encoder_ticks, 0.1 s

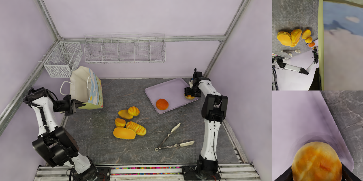R joints -9 139 119 -54 0 -2, 533 -385 23, 27 -4 -96, -14 -99 0, 70. L joints 34 91 89 -86 53 -60, 304 352 254, 46 -65 -60, 88 23 42, 2. Camera -121 57 881, 64 -1 -77, -2 -100 0
1948,3632,3401,1436,2044,2031,70,2440,3086,3062,1068,2652,1364,2

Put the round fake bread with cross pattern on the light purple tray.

1947,3628,3399,1436,2043,2029,50,2440,3086,3062,1068,2652,1364,0
